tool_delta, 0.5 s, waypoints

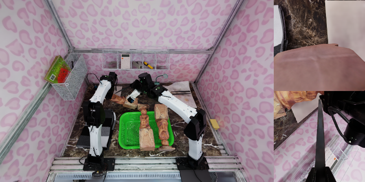R -39 595 552, -60 49 64, -62 -78 2, 15. L -244 747 584, -31 93 21, 15 -17 97, 53. Camera 889, -1 76 65, 100 1 0

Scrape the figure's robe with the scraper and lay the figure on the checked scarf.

R521491540505504498485 L498499500500500500461
